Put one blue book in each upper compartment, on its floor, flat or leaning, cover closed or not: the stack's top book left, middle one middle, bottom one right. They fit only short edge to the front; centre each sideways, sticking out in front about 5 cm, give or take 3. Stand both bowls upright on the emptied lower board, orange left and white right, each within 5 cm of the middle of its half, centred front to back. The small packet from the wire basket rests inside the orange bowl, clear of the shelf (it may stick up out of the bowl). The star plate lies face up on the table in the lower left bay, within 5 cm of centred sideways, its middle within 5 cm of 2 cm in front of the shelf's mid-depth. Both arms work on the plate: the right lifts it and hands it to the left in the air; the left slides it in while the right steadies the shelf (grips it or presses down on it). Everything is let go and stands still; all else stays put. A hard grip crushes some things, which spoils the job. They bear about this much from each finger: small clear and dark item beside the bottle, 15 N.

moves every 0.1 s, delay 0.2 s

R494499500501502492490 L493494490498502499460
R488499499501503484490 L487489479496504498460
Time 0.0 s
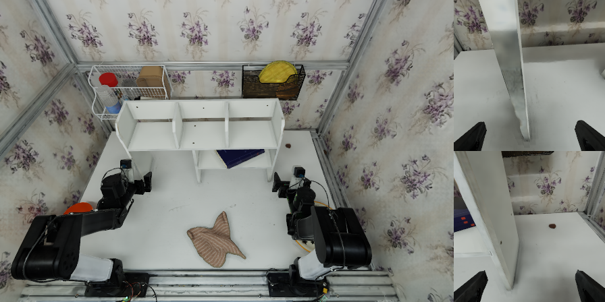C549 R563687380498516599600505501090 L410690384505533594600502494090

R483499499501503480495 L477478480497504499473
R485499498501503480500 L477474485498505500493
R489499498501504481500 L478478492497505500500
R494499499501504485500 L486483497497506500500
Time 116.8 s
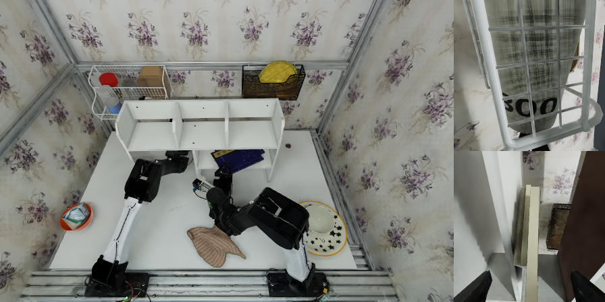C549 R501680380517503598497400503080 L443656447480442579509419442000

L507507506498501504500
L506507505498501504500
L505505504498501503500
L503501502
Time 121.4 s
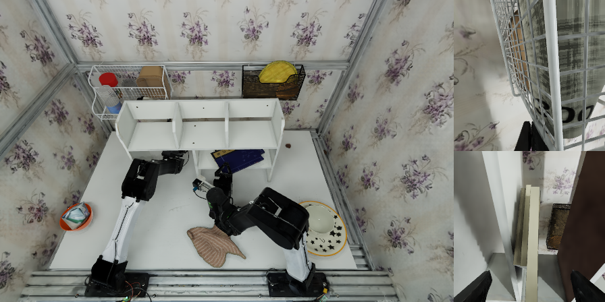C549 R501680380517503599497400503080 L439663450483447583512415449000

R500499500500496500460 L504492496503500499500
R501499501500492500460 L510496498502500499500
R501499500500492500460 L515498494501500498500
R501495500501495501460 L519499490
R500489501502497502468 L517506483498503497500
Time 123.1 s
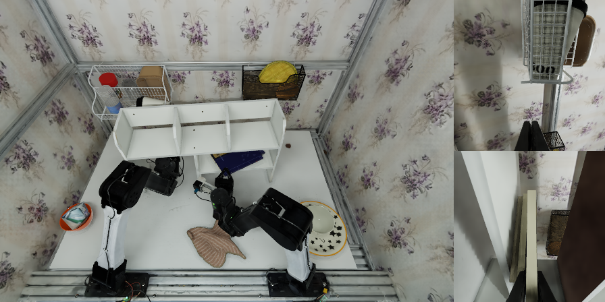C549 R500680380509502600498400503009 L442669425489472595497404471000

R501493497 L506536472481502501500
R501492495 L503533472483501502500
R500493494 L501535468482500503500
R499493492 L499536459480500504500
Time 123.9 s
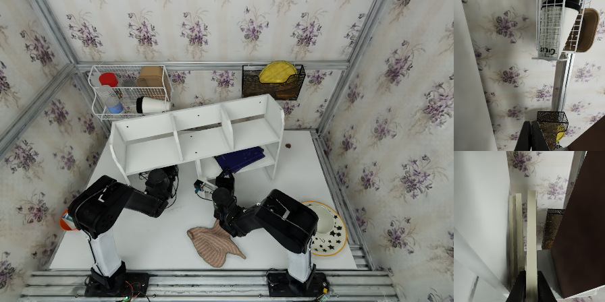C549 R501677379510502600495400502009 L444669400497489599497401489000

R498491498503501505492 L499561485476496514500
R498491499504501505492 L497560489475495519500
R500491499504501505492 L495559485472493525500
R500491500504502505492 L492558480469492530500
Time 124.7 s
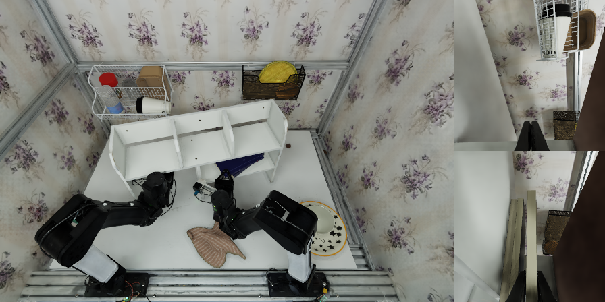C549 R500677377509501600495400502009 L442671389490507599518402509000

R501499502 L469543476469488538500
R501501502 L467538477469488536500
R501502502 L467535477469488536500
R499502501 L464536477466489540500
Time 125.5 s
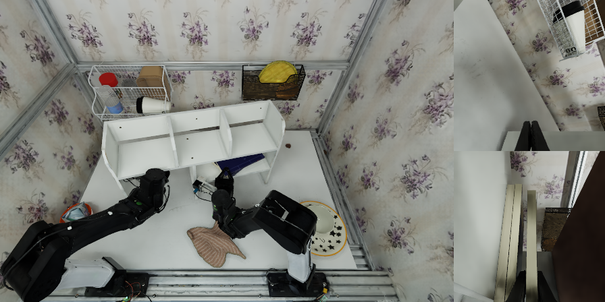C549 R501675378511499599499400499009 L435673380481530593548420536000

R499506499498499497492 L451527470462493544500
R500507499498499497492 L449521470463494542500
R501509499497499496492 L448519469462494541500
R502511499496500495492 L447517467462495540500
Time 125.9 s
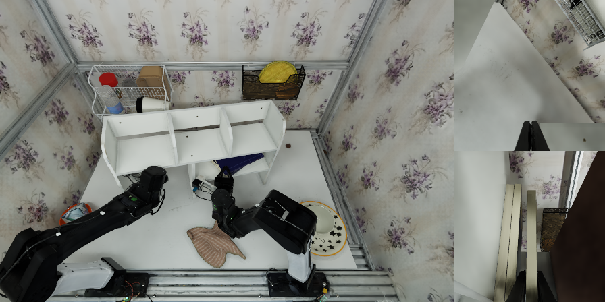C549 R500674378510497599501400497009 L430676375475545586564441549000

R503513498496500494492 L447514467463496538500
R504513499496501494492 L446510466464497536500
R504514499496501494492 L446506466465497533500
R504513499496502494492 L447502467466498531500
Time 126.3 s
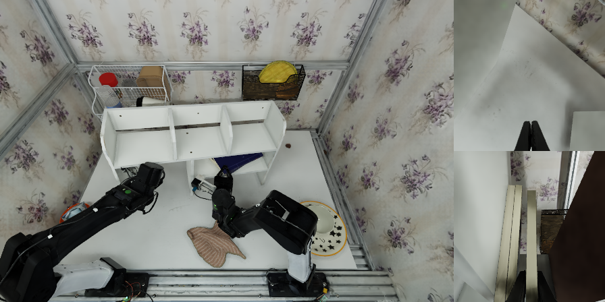C549 R499673378508497600502400496009 L425678371470557576575465556000

R505513499496502495492 L448498467468498528500
R505513499496502495492 L449496468469499526500
R505512499496502495492 L449494468470499524500
R505511499497502496492 L450492469471500521500
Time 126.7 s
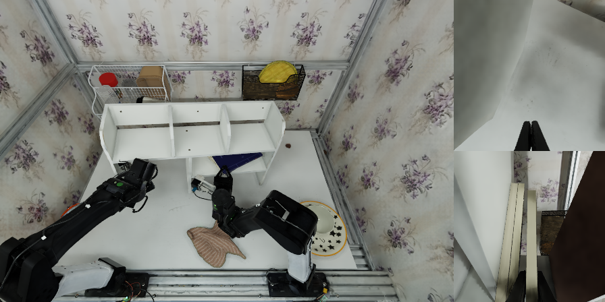C549 R499673378508497600502400497009 L416680364465572560585497552000

R505509499497502496492 L450490470472500520500
R505509499498502497492 L448489469473500519500
R504508499498502497492 L447489468473500518500
R504507499498502497492 L446489467473501516500
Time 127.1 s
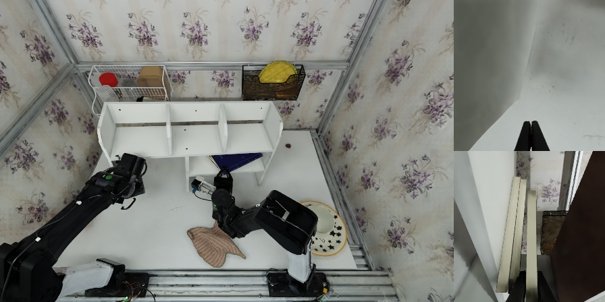C549 R499674378508498600501400498009 L410680358467582547591515538000

R504507499498502497492 L446489466473501515500
R506506500498503498492 L446489465473502513500
R509505502499504498492 L446490464473502512500
R513505504499506498492 L444491463473502511500
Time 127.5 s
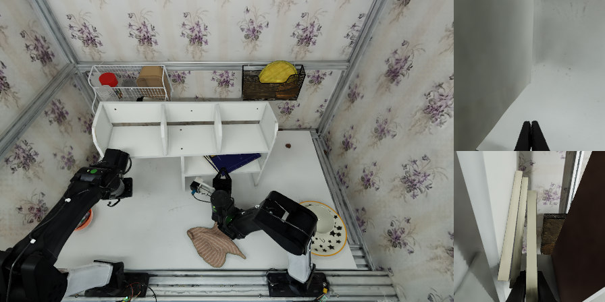C549 R497674377505498600500400499009 L402679354471589536595524518000

R518505506499508498492 L443491464473502510500
R524505508499511498492 L445493465475502507500
R529505510499514498492 L449494467476500505500
R535505511499517498492 L455497471479497504500
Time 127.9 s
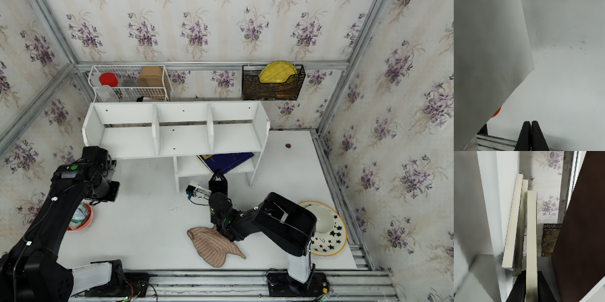C549 R492674375495499600500400499009 L393676348476593526596527495000

R540505512499519498492 L459498475482494504500
R542505513499521499492 L462498479485491504500
R543505513499521499492 L467499483486491504500
R541496513502521504492 L484514479480496498500
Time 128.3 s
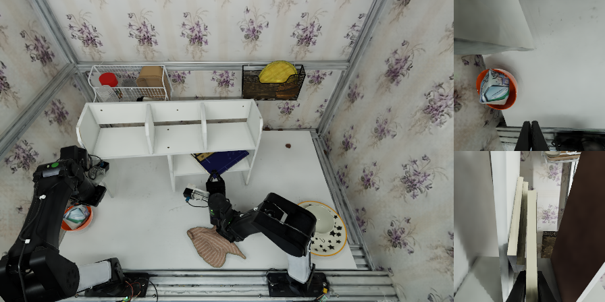C549 R489676374490500599496400500009 L383673343476595521595527483000

R532489507503518505492 L501539464467502490500
R521489501503514504492 L506550458462503486500
R513489498503509504492 L507551457461504485500
R508489498503507503492 L512551459462503484500
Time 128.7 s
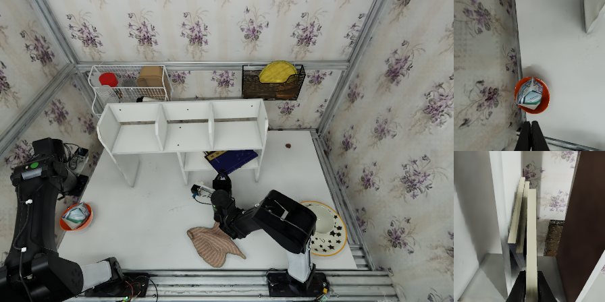C549 R497679378501503600494400503009 L373661348464587534591540494000

R506489498503505503492 L516552460463502483500
R504489499503504503492 L519552461464501483500
R502490499503502503492 L520552461464500483500
R499490499503501503492 L520552461465499482500
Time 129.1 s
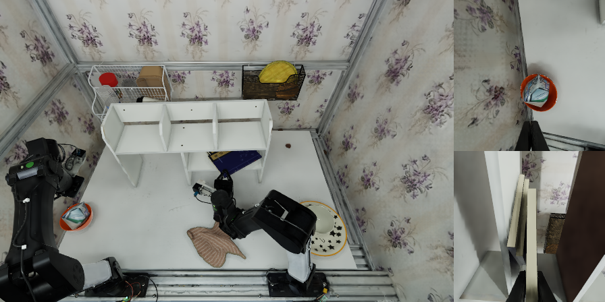C549 R500679378507503600494400503009 L370661347463587533590543490000

R496490499503499503492 L520552461465498482500
R494491500503497503492 L520549461466498483500
R493492500502497503492 L519542462469499485500
R493493500502497502492 L519534463474499487500
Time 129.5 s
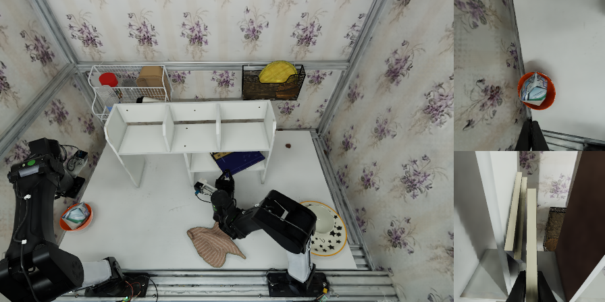C549 R502678377512502599495400502009 L370664347465590528591540487000

R493495501501496501492 L517526465478499489500
R493495501501496501492 L516519468482499491500
R493496501501496501492 L514512472485499493500
R494496501501496501492 L512508476488499494500
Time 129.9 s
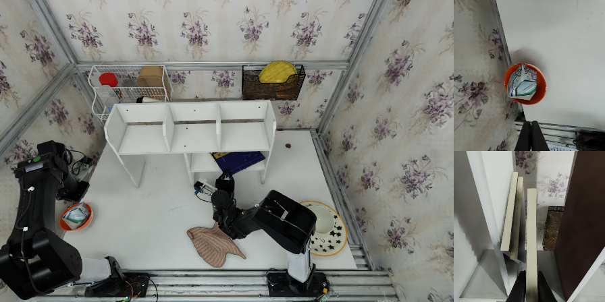C549 R502677377512501599496400501009 L371671344471594516593531483000

R494496501501497501492 L509505480490500495500
R494497501500497500492 L507504484492500496500
R494498501500497500492 L505502489494500497500
R494499500500496500492 L504501493497501499500
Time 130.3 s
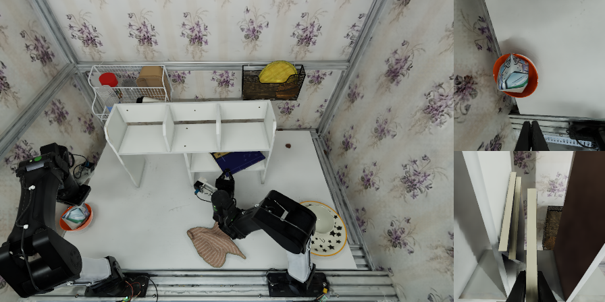C549 R502677377512500599497400501009 L373673339475596508595526482000

R494500500500496500492 L502499497
R494501500500496500492
R494501500500496500492
R495502500500497500492
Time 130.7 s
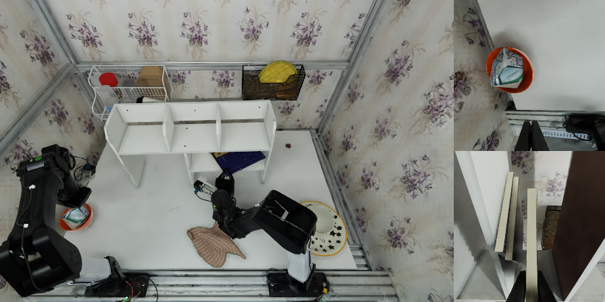C549 R502676377513500599497400500009 L374674337477597504595524481000

R496502500
R496502499 L499499501
R497502499
R498502499
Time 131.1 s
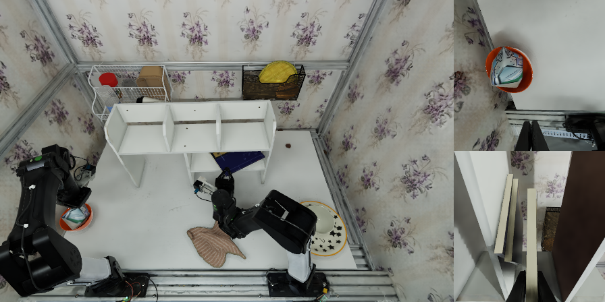C549 R501676378511500599497400500009 L374674337477597504595524481000

R499502499
R499502499
R499502499
R500502499
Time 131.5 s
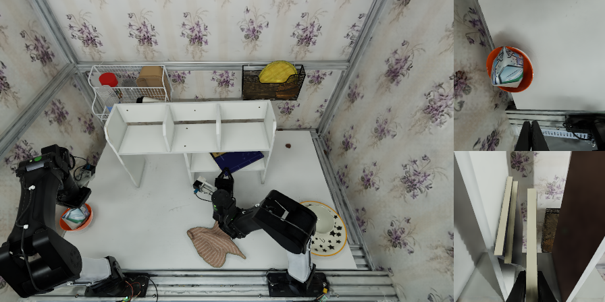C549 R501676378510499599497400500009 L374673337476597504595524481000

R500502500
R501502500
R501502500
R500502500
R500502500
R494500486498497499492
R489497473498494498492
R490497475498495498492
R488492471499494499492
R489492469498494499492
R489493462498493498492
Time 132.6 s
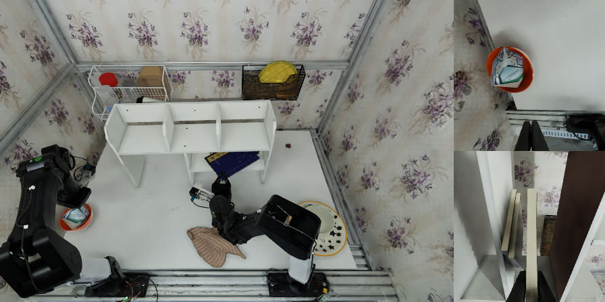C549 R496675371503500600496400500009 L374673337476597504595524480000

R491495470498495499492
R491496471498495499492
R490497470498495498492
R488496464498494498492
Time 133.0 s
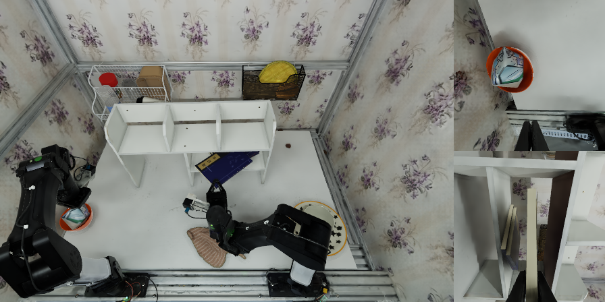C549 R491671361492500600495400500009 L374673337476597504595524480000

R490496471498495499492
R490495472498495500492
R489495472499494500492
R485493467499492500492
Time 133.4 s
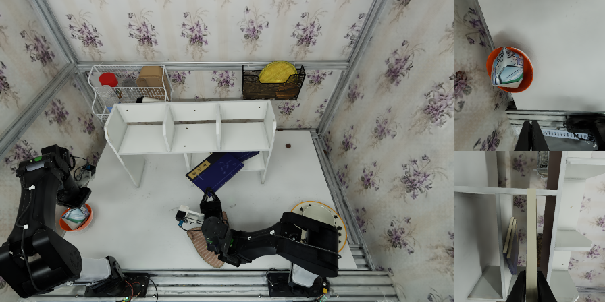C549 R485669351483501598495400500009 L374673337476597504595524480000

R487493471499493501492
R485491473499493500492
R482489474499492501492
R476485471499490501492
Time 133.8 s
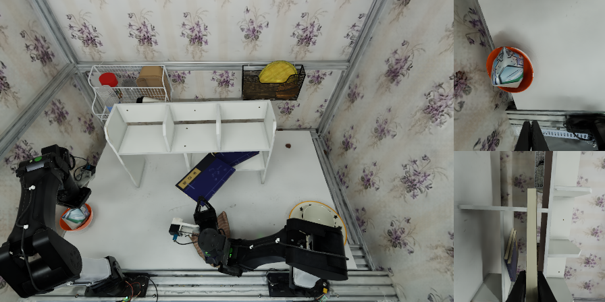C549 R479667341472502596495400500009 L374673337476597504595524480000

R479485475499492502492
R474482480500490502492
R469482484500488502492
R462480483500485501492
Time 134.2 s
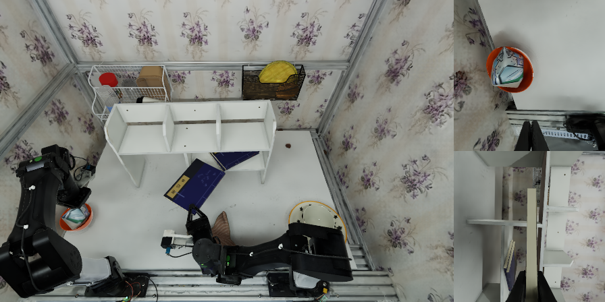C549 R472665333463502593494400500009 L374673337476597504595524480000

R455481485500482499492
R451486488501480497492
R450491491501480495492
R450493494502479495492
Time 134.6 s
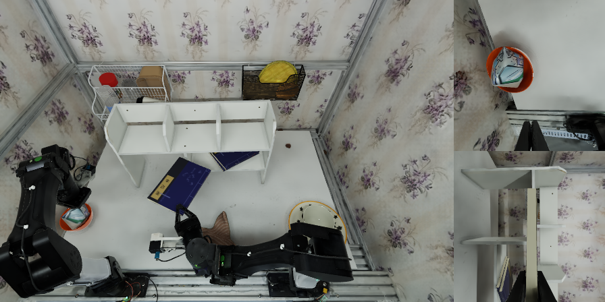C549 R462657329451500587499400499009 L374673337476597504595524480000

R452492498502480495492
R456491503501481497492
R460490504501483497492
R463490507501483498492
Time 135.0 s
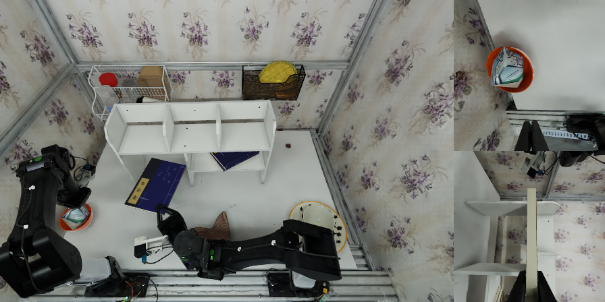C549 R448654328435500576497400498009 L374673337476597504595524480000

R464490510501484498492
R468491516501485498492
R471491521500486499492
R479493526500487499492
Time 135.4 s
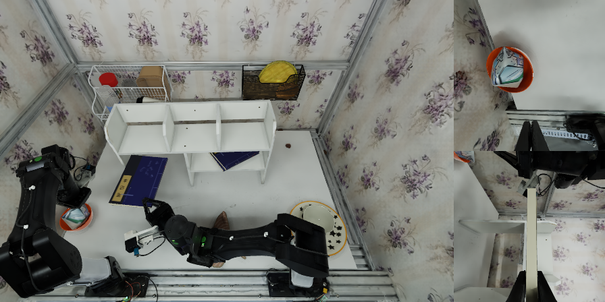C549 R438651332425501566497400497009 L374673337476597504595524480000

R485493529499489499492
R491496534499490499492
R494497537498492500492
R495499529498493501492
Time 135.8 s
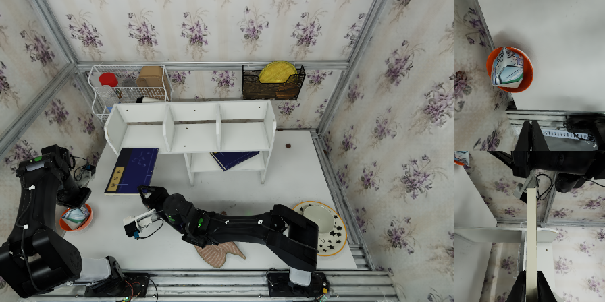C549 R434649342419502559496400498009 L374673337476597504595524480000

R495501530498495501492
R495502531498496501492
R495501537498498502492
R497499529498499502492
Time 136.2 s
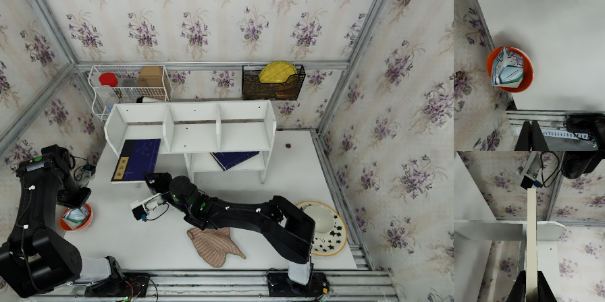C549 R434650353418503557495400499009 L374673337476597504595524480000

R496499527
R495500523499498502492
R493501524499498502492
R496502525
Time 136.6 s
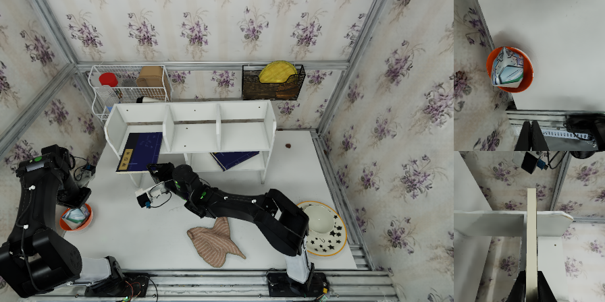C549 R434652364418504556495400500009 L374673337476597504595524480000

R497502518
R497502514
R497502512
R497502514
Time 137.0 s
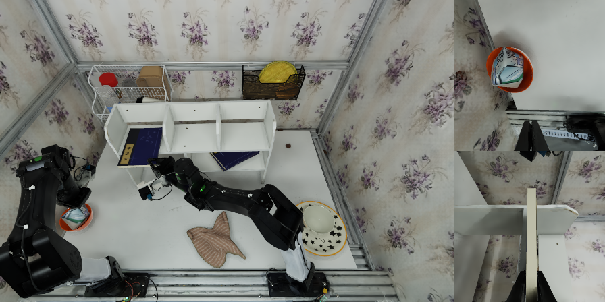C549 R434652370417503556496400499009 L374673337476597504595524480000

R498502515498501501492
R498502514
R498502514
R499502514
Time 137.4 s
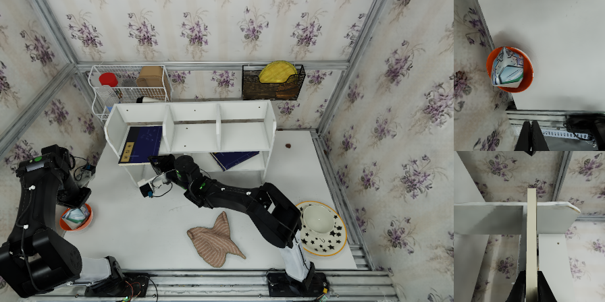C549 R433652373417502556497400499009 L374673337476597504595524480000

R499502512
R499502509
R498502507
R498502506
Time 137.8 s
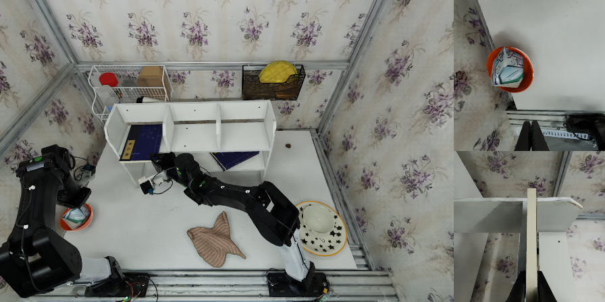C549 R433652375417502556497400499009 L374673337476597504595524480000

R498502506
R499502504
R500503503
R500503501
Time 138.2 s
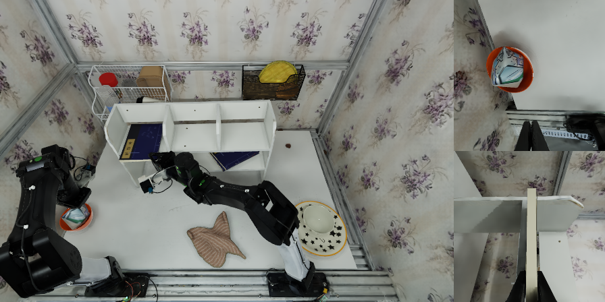C549 R433652376417502556497400500009 L374673337476597504595524480000

R500503501
R500503501
R500503501
R500503500
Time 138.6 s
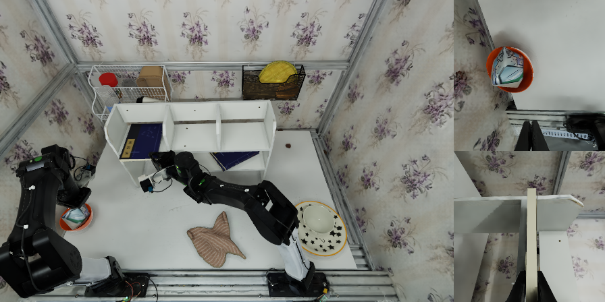C549 R433652376417502556498400500009 L374673337476597504595524480000

R500503500
R500503500
R500503500
R500503500
R500503500
R500503500500500499540
R500503500500500499540
R500502500500500499540
R500502500500500499525
R500501500500500500518
